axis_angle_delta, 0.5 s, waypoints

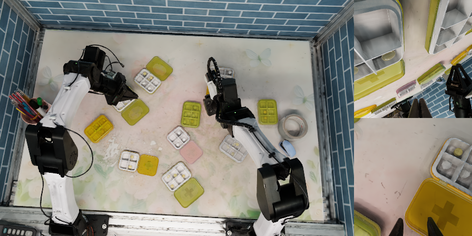R 479 -142 37, 54 24 -81, 42 -91 1, 27. L 455 141 72, -6 -72 -69, 67 -54 51, 2. Camera 174 -27 948, 23 1 -97, 5 -100 0

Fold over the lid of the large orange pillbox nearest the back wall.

right position: 0.4 1.0 1.3; rotation: 0.56 -0.69 0.46 2.9; gripper: 2.7
left position: -0.2 -0.2 -0.1; rotation: -0.77 0.64 -0.01 1.6; gripper: 2.7
